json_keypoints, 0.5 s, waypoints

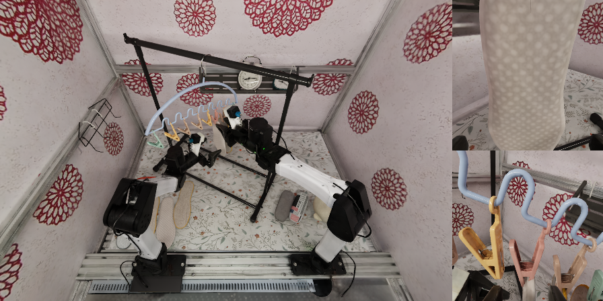R 419 60 377, 72 69 -6, 69 -71 12, 38. L 432 113 232, 68 -73 -2, -73 -68 1, 94. Camera -121 49 865, 64 0 -77, -1 -100 0
{"right": {"points": [332.5, -23.1, 384.7, 399.0, 80.3, 373.6, 439.0, 39.2, 380.7]}, "left": {"points": [349.7, 200.7, 233.9, 390.2, 74.3, 232.5, 473.1, 151.8, 231.5]}}

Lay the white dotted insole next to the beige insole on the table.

{"right": {"points": [343.5, -17.9, 381.4, 408.4, 86.4, 369.5, 448.8, 46.3, 376.5]}, "left": {"points": [377.9, 170.3, 233.4, 421.4, 45.2, 242.2, 502.5, 124.9, 240.9]}}
